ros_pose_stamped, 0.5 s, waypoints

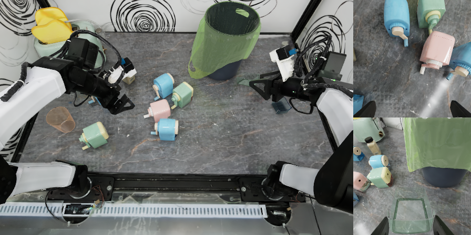R 305 -260 178, 59 67 -45, 65 -73 -23, 54. L 265 174 141, 28 -47 -84, -81 -59 7, 92. Camera -129 -1 703, 49 0 -87, 1 -100 0
right_pose: {position: {x: 0.3045, y: -0.2599, z: 0.1776}, orientation: {x: -0.816, y: -0.247, z: -0.446, w: 0.273}}
right_gripper: {position: 0.0540}
left_pose: {position: {x: 0.2648, y: 0.1744, z: 0.1407}, orientation: {x: 0.858, y: -0.426, z: 0.238, w: 0.157}}
left_gripper: {position: 0.0916}

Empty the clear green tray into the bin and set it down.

right_pose: {position: {x: 0.3000, y: -0.2614, z: 0.1019}, orientation: {x: -0.782, y: -0.323, z: -0.491, w: 0.208}}
right_gripper: {position: 0.0504}
left_pose: {position: {x: 0.3435, y: 0.1149, z: 0.1693}, orientation: {x: 0.865, y: -0.404, z: 0.268, w: 0.130}}
left_gripper: {position: 0.0924}
